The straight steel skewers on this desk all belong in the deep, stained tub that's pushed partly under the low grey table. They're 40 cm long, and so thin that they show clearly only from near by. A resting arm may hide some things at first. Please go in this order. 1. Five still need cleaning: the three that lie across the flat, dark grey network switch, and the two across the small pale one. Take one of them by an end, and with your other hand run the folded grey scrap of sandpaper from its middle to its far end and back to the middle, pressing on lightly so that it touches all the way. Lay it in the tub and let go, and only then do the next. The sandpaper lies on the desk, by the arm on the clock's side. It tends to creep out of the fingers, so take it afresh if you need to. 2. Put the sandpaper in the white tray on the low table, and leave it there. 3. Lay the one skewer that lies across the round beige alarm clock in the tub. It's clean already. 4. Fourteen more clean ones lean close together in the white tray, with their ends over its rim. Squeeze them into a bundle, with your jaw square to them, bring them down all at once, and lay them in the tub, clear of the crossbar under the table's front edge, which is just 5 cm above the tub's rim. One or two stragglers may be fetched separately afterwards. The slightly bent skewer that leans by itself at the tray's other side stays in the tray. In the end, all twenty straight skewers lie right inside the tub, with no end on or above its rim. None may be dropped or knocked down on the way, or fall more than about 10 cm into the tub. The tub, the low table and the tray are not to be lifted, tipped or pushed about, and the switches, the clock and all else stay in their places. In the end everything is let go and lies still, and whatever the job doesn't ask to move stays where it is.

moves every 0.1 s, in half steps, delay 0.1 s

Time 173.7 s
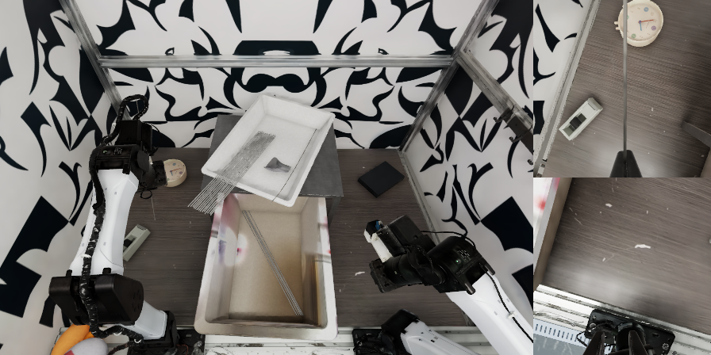C553 R570672309492596525595499532020 L421655364478588543594508532002

L501486498508500502499
L501492503
L500500504
L500500504
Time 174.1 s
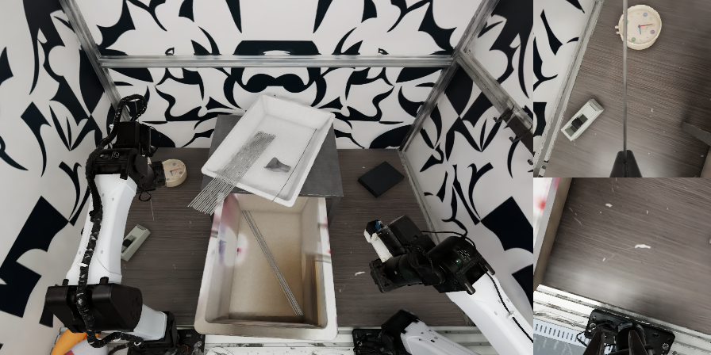C553 R570672309492596525595499532020 L421653363477586545594508532002

L500502504
hold
hold
hold
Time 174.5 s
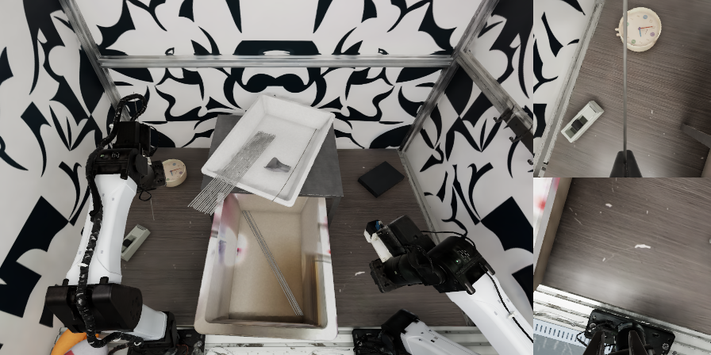C553 R570672309492596525595499532020 L421652363477586546594508532002

hold
L506490474501506503499
L512480447505514507499
L519466423508520509499
L513460434511518509499
L518460437511520509499
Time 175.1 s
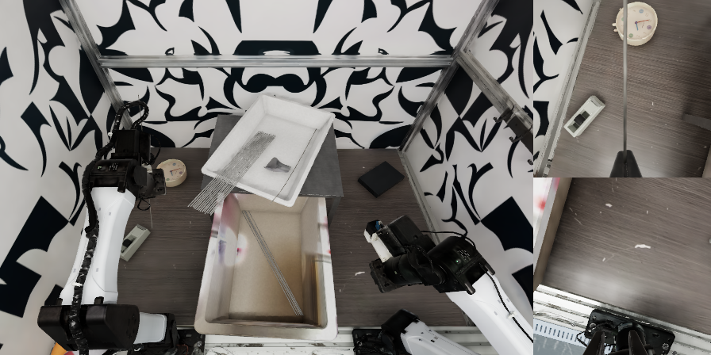C553 R570672309492596525595499532020 L423650356478584550596510527002

L527476434504524509499
L536482426501528510499
L527484437500522507499
L532484437501522505499
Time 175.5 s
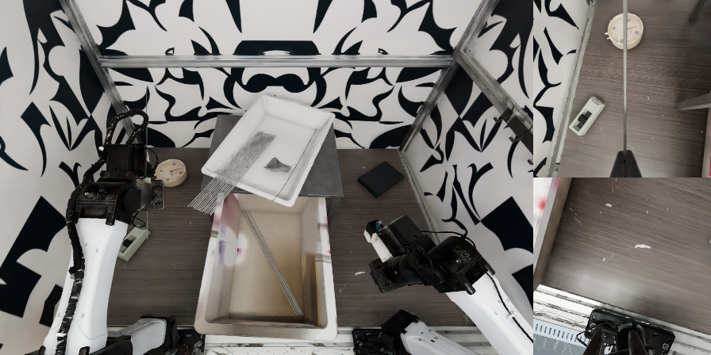C553 R570672309492596525595499532020 L428643345482578559598512514002

L541488438500524504499
L554490432499530506499
L539492444498522503499
L540490447499520502499
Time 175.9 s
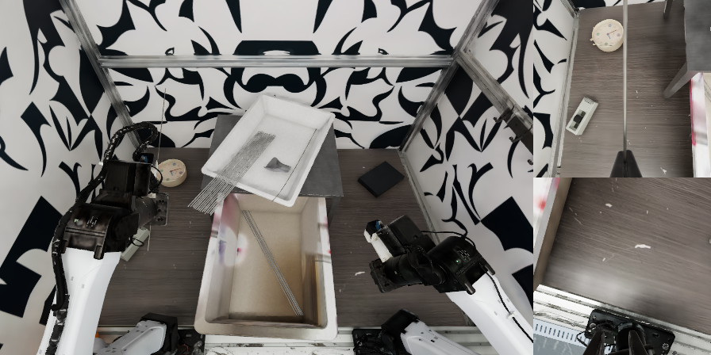C553 R570672309492596525595499532020 L436640336490575565599514499002

L547492451496522500499
L563486447497528498499
L540484459499516497499
L538478459501514494499
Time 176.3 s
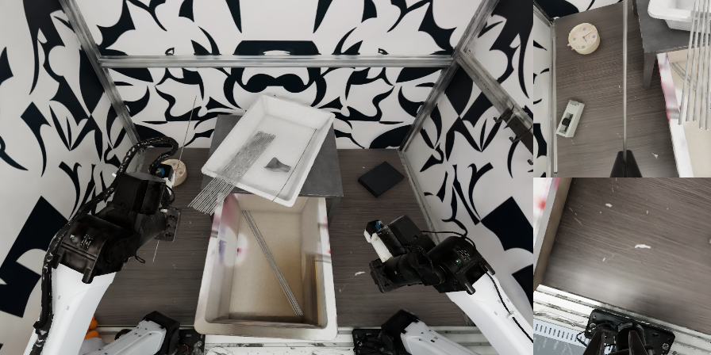C553 R570672309492596525595499532020 L447639330501576565597514481002

L543476458501514491499
L559472454500522488499
L557472445496524486499
L550478441494522487499
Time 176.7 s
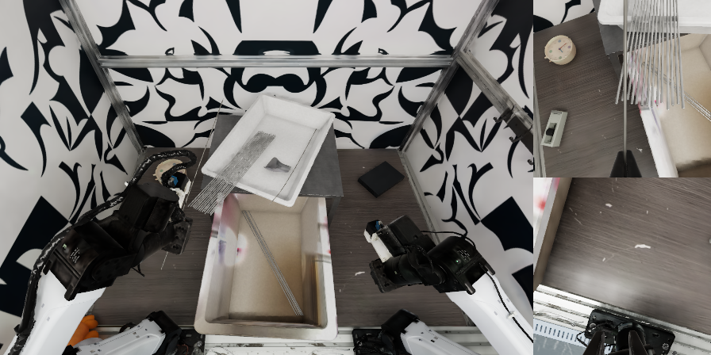C553 R570672309492596525595499532020 L456635323515574565594510467002

L540484443493520489499
L541492441489520491499
L542500439487520495499
L542502444487518495499
